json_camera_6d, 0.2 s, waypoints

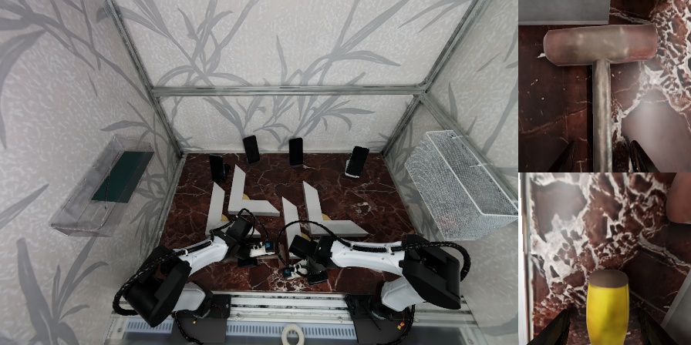R 191 380 808, -2 63 78, -21 -76 61, 58. L -4 338 843, 53 52 67, 3 78 -63, 47. Camera 892, -3 -62 -79
{"right": {"position": [0.191, 0.380, 0.808], "rotation": [-0.978, 0.150, -0.144, -0.208, -0.764, 0.611], "gripper": 0.058}, "left": {"position": [-0.004, 0.338, 0.843], "rotation": [0.845, -0.357, -0.398, 0.032, 0.777, -0.629], "gripper": 0.047}}

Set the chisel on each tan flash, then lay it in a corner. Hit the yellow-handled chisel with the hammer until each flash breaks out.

{"right": {"position": [0.191, 0.380, 0.808], "rotation": [-0.979, 0.143, -0.142, -0.200, -0.763, 0.615], "gripper": 0.058}, "left": {"position": [-0.007, 0.339, 0.848], "rotation": [0.855, -0.346, -0.386, 0.036, 0.783, -0.621], "gripper": 0.046}}
